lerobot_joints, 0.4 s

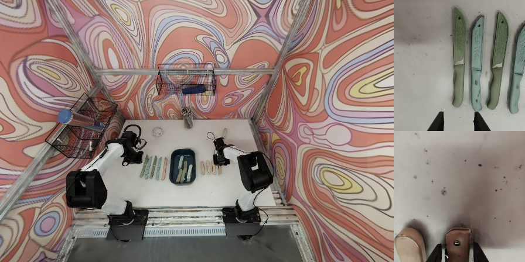R joints 16 100 54 -33 3 15, 314 -224 17, 20 0 -98, -1 -100 0, 30. L joints -1 87 64 -59 1 0, 288 296 108, 13 -1 -99, -1 -100 1, 28. Camera -120 -68 896, 64 0 -77, -1 -100 -1
{"right_j1.pos": 16.2, "right_j2.pos": 100.4, "right_j3.pos": 53.9, "right_j4.pos": -33.0, "right_j5.pos": 3.4, "right_j6.pos": 15.5, "right_grip.pos": 32, "left_j1.pos": -0.6, "left_j2.pos": 87.4, "left_j3.pos": 63.5, "left_j4.pos": -58.6, "left_j5.pos": 0.5, "left_j6.pos": -0.5, "left_grip.pos": 30}

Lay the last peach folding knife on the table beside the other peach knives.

{"right_j1.pos": 16.4, "right_j2.pos": 97.4, "right_j3.pos": 55.8, "right_j4.pos": -37.9, "right_j5.pos": 3.4, "right_j6.pos": 15.8, "right_grip.pos": 32, "left_j1.pos": -0.6, "left_j2.pos": 87.4, "left_j3.pos": 63.5, "left_j4.pos": -58.6, "left_j5.pos": 0.5, "left_j6.pos": -0.5, "left_grip.pos": 30}
